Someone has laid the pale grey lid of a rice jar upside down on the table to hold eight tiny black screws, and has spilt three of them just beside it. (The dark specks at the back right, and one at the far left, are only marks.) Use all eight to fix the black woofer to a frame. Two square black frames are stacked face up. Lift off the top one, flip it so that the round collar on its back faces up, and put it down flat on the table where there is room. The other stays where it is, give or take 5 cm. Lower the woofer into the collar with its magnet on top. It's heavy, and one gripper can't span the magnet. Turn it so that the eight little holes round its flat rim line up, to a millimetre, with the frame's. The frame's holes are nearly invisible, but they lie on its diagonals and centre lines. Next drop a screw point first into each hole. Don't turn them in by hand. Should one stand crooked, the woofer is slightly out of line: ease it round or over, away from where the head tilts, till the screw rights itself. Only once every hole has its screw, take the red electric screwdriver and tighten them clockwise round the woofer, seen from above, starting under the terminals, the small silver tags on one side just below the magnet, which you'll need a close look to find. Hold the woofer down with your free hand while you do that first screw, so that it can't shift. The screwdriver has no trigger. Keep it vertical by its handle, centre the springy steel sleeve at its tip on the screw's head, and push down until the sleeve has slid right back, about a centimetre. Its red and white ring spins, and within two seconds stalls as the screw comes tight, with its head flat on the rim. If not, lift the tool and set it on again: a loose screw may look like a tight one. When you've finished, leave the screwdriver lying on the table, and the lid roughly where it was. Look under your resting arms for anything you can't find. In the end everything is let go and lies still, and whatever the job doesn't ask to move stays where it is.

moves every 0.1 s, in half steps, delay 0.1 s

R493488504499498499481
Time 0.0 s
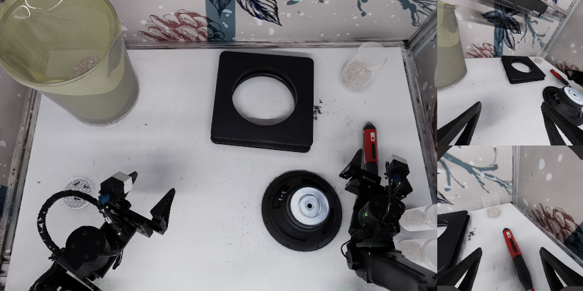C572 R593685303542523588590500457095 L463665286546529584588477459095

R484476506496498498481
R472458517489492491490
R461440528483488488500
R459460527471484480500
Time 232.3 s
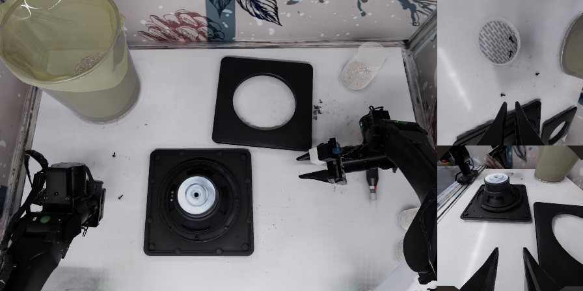C572 R544690298413548496495500600041 L420696286494593537507464593015

L463522499471460472500
L465524497472460469500
L466524499472460469500
L465524497473460468500
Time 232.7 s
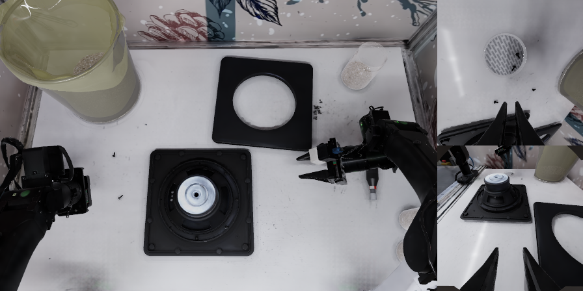C572 R544690298413548496495500600041 L413697289499596529484471595015

L466524496473460468500
L465524497473460465500
L466524499475460464500
L485522489479472471500
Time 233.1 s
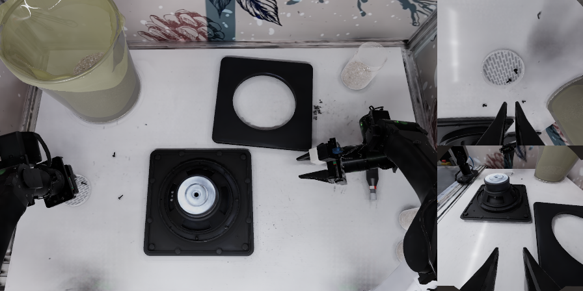C572 R544690298413548496495500600041 L404699293506597522461482590015

L492522488478476474500
L496522487480480475500
L490524493481480477500
L488524490482482478500
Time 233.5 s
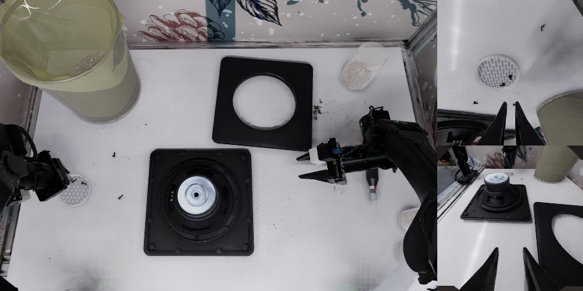C572 R544690298413548496495500600041 L398700296513597520447490584015

L496526484482486481500
L504528480485490484500
L507532478485492487500
L507534478485494487500
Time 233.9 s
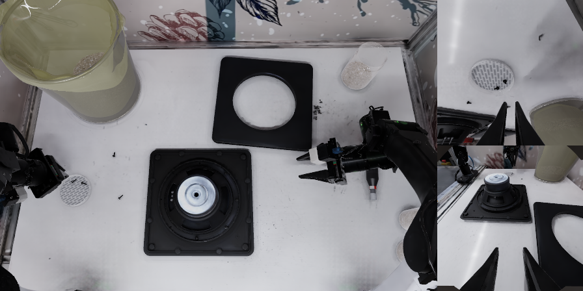C572 R544690298413548496495500600041 L396701297515597519442493581015

L504538480485494487500
L504534480486494488500
L505526482488496490500
L508520485491498490500
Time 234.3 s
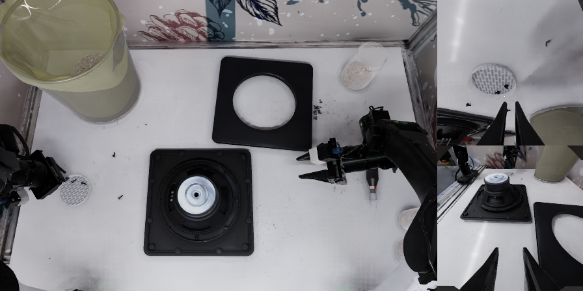C572 R544690298413548496495500600041 L396704297517597517440496580015

L509518483489498491500
L509518483489498491500
L509518483489498491500
L508516482490498493500
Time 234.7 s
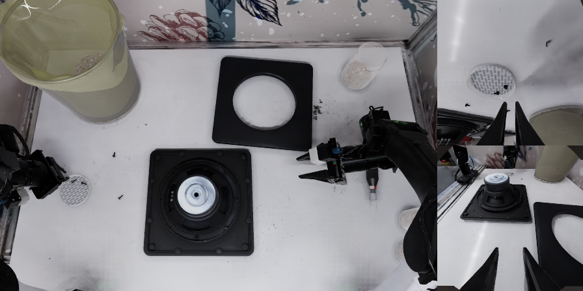C572 R544690298413548496495500600041 L396705296518597516440498580015

L508508485493498495500
L505504490
L505502493
L503502494
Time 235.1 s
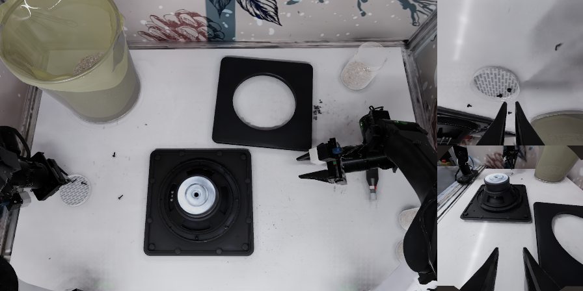C572 R544690298413548496495500600041 L396706295520597514439501579015

L503502494
L502502496
L502502496
L503502497
hold
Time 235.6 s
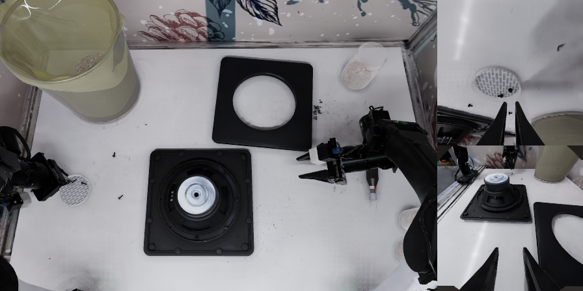C572 R544690298413548496495500600041 L397706295520597513439502579015

hold
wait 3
L499506501500496500500
L497514503500490500500
L497520503500488500500
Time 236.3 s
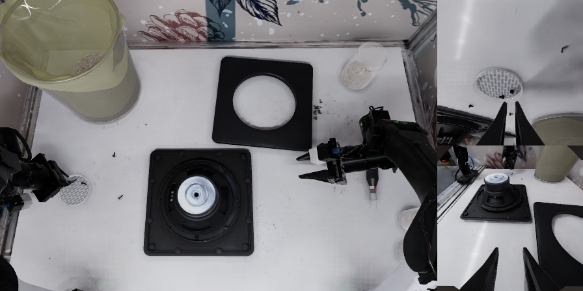C572 R544690298413548496495500600041 L397707294521597513438503579015

L496522504503488500500
L495520507503492500500
L495520507
L494518508
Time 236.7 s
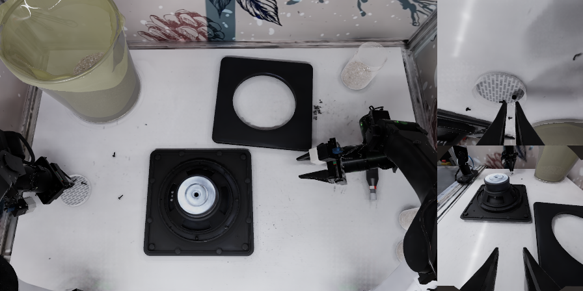C572 R544690298413548496495500600041 L397709294520597514434503575015

L495520507
L497520506
L497520506
L496516504
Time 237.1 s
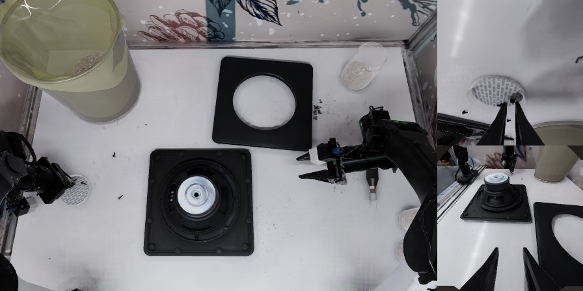C572 R544690298413548496495500600041 L397711294520597515434502575015

L497512503
L497510503
L497508503
L497508503
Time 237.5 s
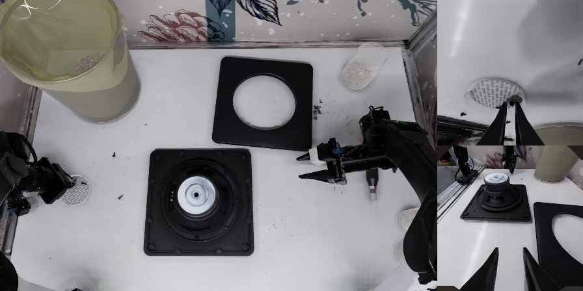C572 R544690298413548496495500600041 L397712294520597515434502575015

L499508501
L499506501
L499504501
hold
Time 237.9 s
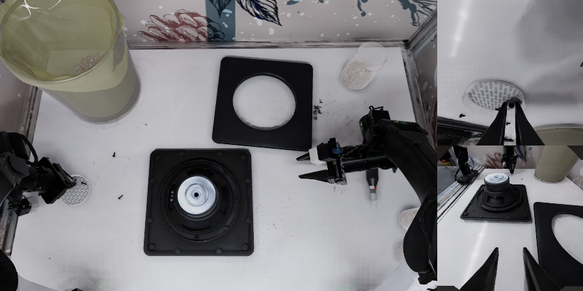C572 R544690298413548496495500600041 L397713294520597515434502575015

hold
hold
L500502500
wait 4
L500502500500500500485
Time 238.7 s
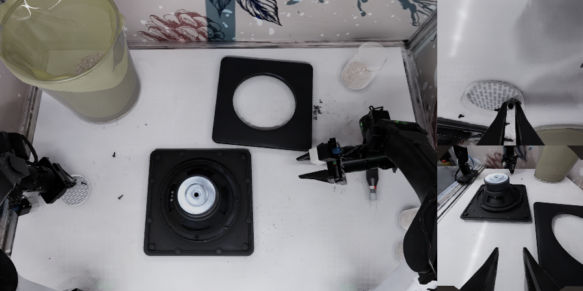C572 R544690298413548496495500600041 L397713295520597515434502575015

L500502500500500500485
L500502497499500501494
L500502497499500501494
L500502497499500501494
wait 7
L505486490
L508470485
L505456487
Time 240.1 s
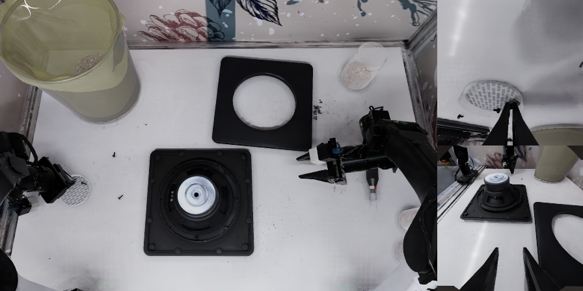C572 R544690298413548496495500600041 L397713294520597515434502575007

L500442494
L500436503505510509494
L502432509509518516494
L515438502512528527494
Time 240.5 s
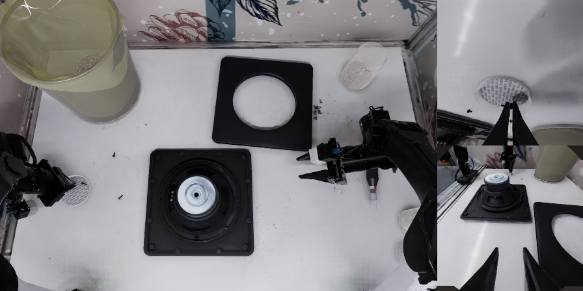C572 R544690298413548496495500600041 L398709292520597512434504575007

L528444495511538533494
L537454485511542536494
L536460483513544537494
L530462486515544537494
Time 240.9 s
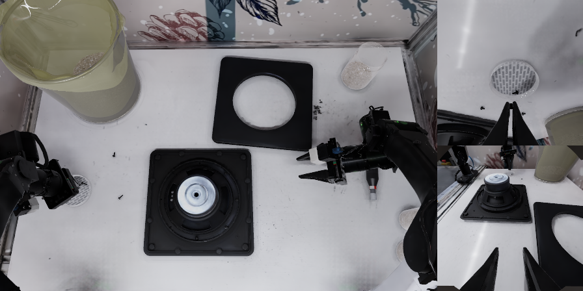C572 R544690298413548496495500600041 L405704288509599511450495587007

L529462493517544539494
L528462495520544539494
L528462495521544538494
L528462495523544536494
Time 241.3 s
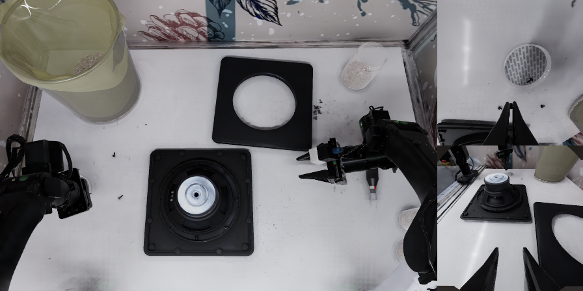C572 R544690298413548496495500600041 L413702283497599514473486595007

L528462498523544536494
L528464501524544535494
L531464501524544535494
L531466501526544534494
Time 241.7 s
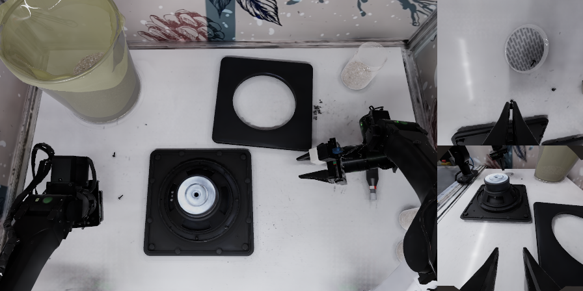C572 R544690298413548496495500600041 L420701279487597522499477597007

L531464501527544532494
L530466503528544531494
L532464503529544528494
L535466506529544528494
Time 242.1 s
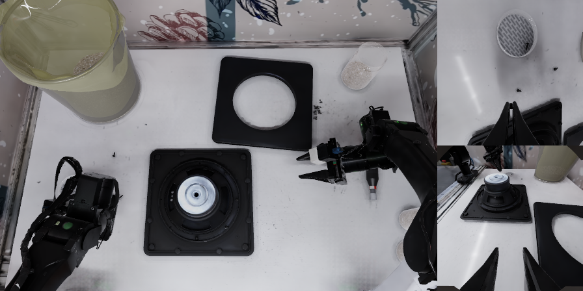C572 R544690298413548496495500600041 L427700276483593532522472594007

L538466506530544527494
L537466504530544527494
L538466503532544525494
L539466504532542525494
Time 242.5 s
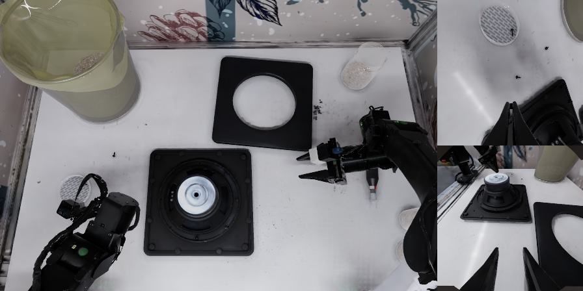C572 R544690298413548496495500600041 L434699272482588544548469582007

L542466505532542522494
L542466505532542522494
L544466503532542522494
L547468503532542522494
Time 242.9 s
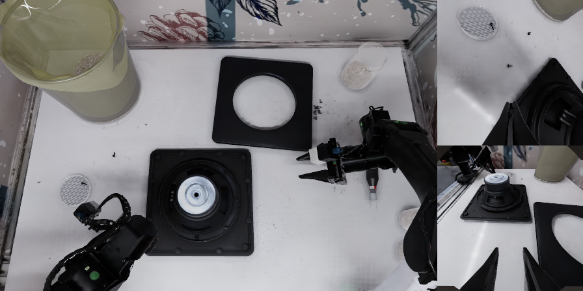C572 R544690298413548496495500600041 L442699268485581557572470562007

L548468502530542524494
L548468502529540522494
L550468501530538524494
L551472499530538524494
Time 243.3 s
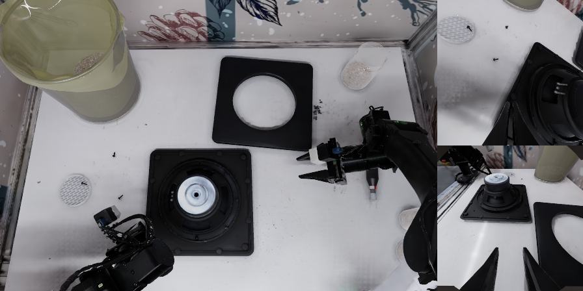C572 R544690298413548496495500600041 L449698266490575565587474543007

L551474496529538525494
L550476498530536527494
L552474498530534527494
L552476498529530525494
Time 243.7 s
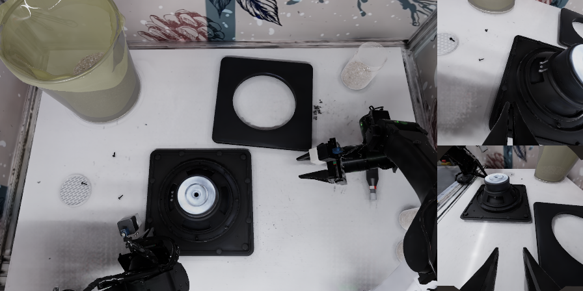C572 R544690298413548496495500600041 L456699262495569573597486520007

L551474499527526521494
L549470503526520514494
L546464509522514504494
L539468513520510498494
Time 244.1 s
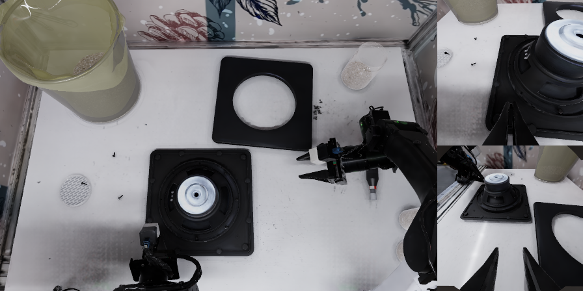C572 R544690298413548496495500600041 L461701259496562578600502504007

L532474514517506495494
L525482512516506496494
L521488511513506499494
L517492509513506499494
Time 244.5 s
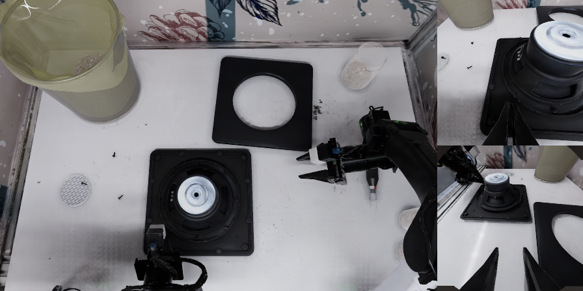C572 R544690298413548496495500600041 L463702260498560580600502502007

L518494508513508499494
L518490508511506498494
L518482508510504496494
L519476509512502495494
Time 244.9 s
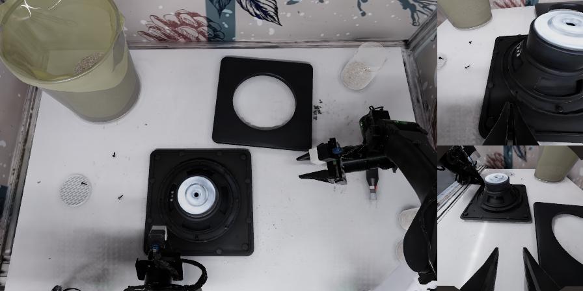C572 R544690298413548496495500600041 L463704260498559581600504500007

L517476509510502496494
L517476509510502496494
L517476509509502495494
L515478508509502495494
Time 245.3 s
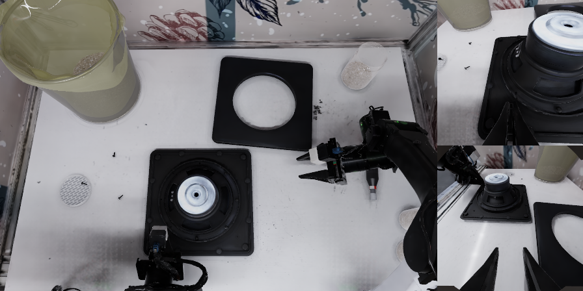C572 R544690298413548496495500600041 L463703260498558582600504499007

L514480506506502495494
L513484505504502496494
L510488502
L504496502
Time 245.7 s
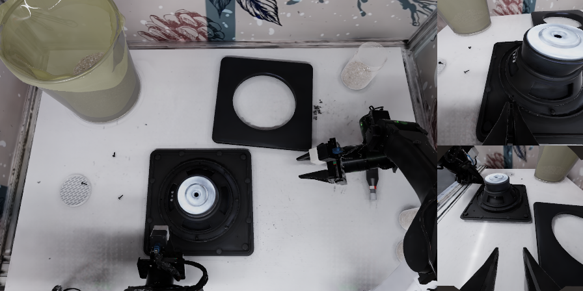C572 R544690298413548496495500600041 L465701261500555583600503498007

hold
hold
hold
L501502501
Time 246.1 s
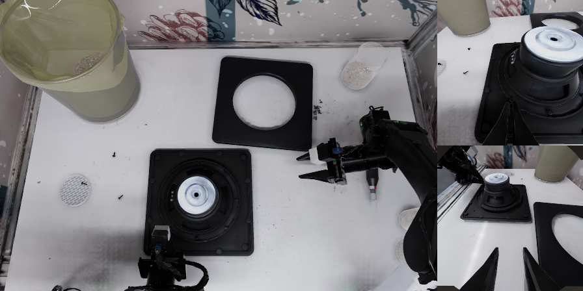C572 R544690298413548496495500600041 L465701261500555583600502498007

L503504506
L504504507
L504506510
L500508511
L498510510
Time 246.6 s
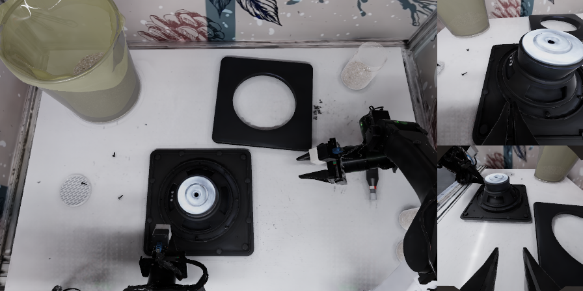C572 R544690298413548496495500600041 L466700262501554584600501498007

L497512508
L497514508
L495518507
L494520505494500503494
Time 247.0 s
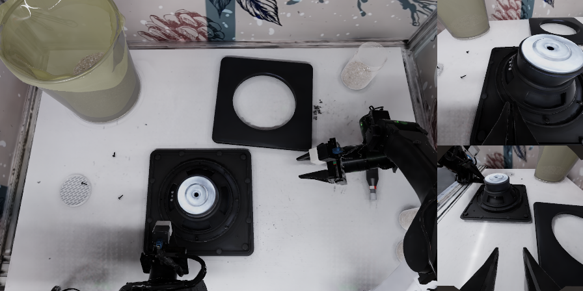C572 R544690298413548496495500600041 L467699265501553585600501498007

L494522505494502503494
L491522505493502504494
L491528502493502504494
L490532498493502504494
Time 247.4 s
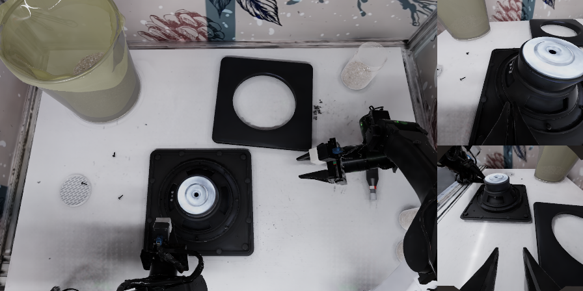C572 R544690298413548496495500600041 L467699266501553585600500499007

L490534495493502504494
L490530495493502504494
L493524495493502501494
L493520495493502501494
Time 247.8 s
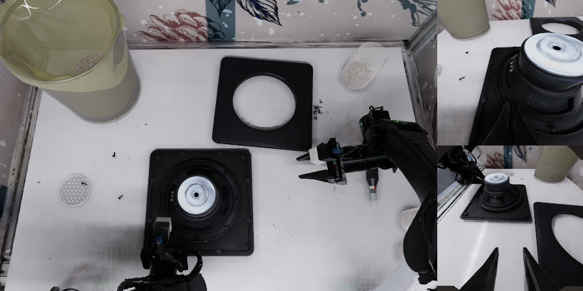C572 R544690298413548496495500600041 L466701266501553585600501498007

L493520495493502501494
L493520495491500502494
L493516495494500503494
L496512496
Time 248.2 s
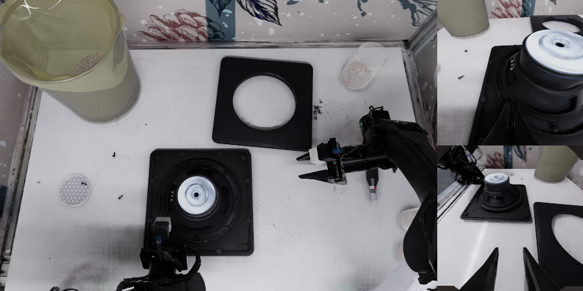C572 R544690298413548496495500600041 L466702266501554584600501498007

L496508498
L497504500
hold
hold
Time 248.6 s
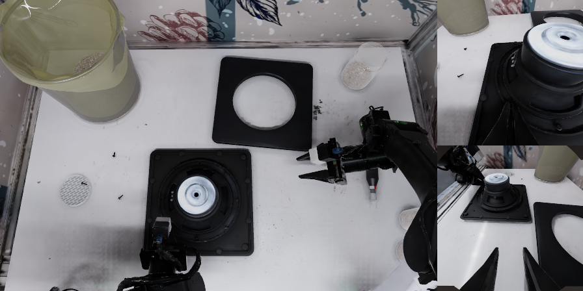C572 R544690298413548496495500600041 L465703266501556583600502498007

hold
L501500501
hold
hold
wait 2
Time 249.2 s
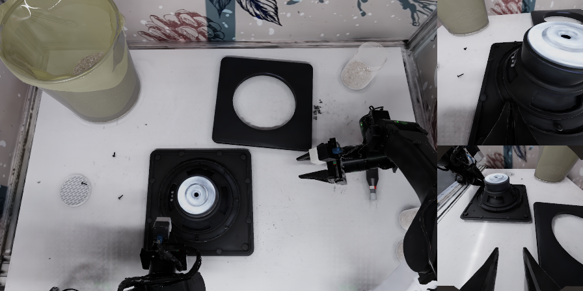C572 R544690298413548496495500600041 L465704266500556583600503498007

hold
L501502501500500503494
L503506503
L504508502498500507494
L506508503498500507494
L506504500
L504500502
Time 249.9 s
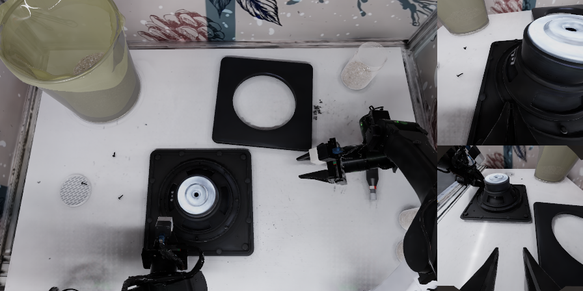C572 R544690298413548496495500600041 L465705266499556583600505498007

hold
hold
L501498499499500501514
L501498499499500501509
L501498499499500501506
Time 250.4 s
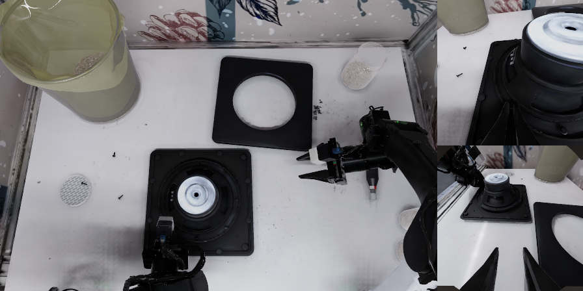C572 R544690298413548496495500600041 L465706266498556583600506498013

hold
hold
hold
hold
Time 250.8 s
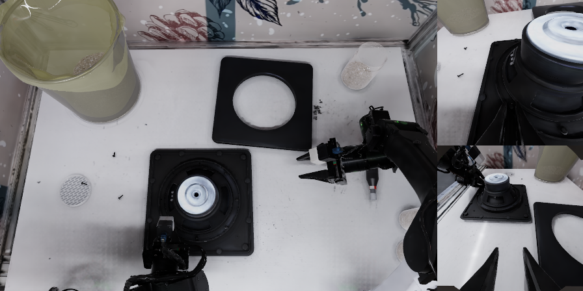C572 R544690298413548496495500600041 L465705266498557582600507498016

hold
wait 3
L496490496
L488480492
L468476492495496491500
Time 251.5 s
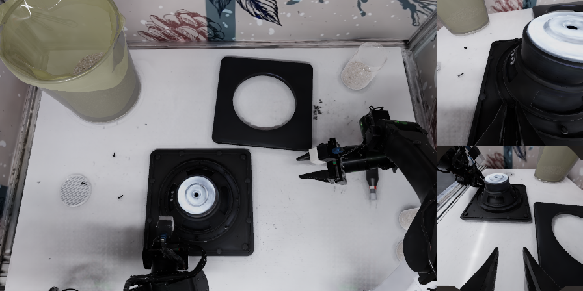C572 R544690298413548496495500600041 L465705266498557582600506499016

L449478489486490485500
L424488491480482481500
L403502492472476482500
L397510494469470485500
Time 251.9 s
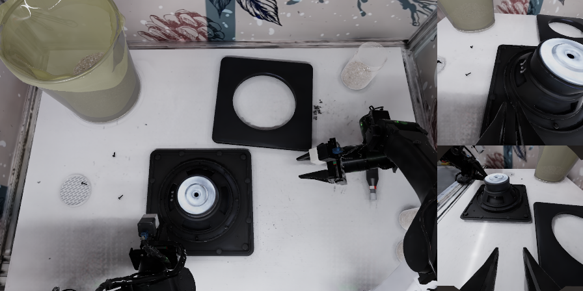C572 R544690298413548496495500600041 L457698266500561579599490508016

L404514496467470487500
L414516498462468491500
L424514500461470493500
L440506503461472493500
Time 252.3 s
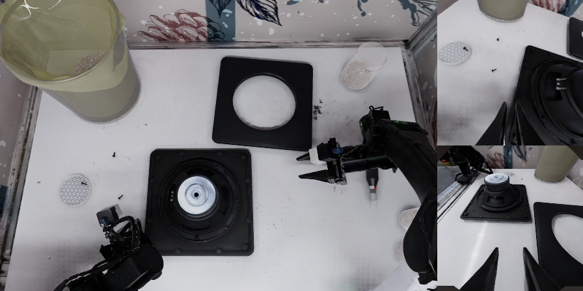C572 R544690298413548496495500600041 L443697268490570570594483530016

L449502506462474494500
L454506507459476494500
L457508507459476494500
L459508508459476491500
